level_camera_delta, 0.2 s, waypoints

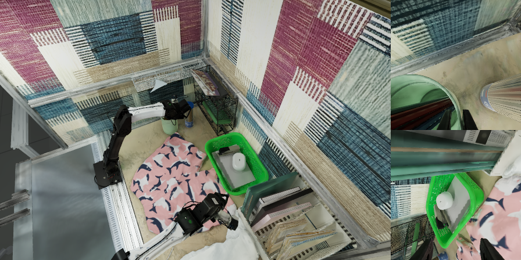R 124 919 296, 63 59 51, -35 80 -50, 53. L -127 999 887, -5 72 69, 100 2 5, 14. Camera 1152, 0 80 60, 100 0 0

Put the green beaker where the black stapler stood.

R500500500500500500501 L502499500500500500486
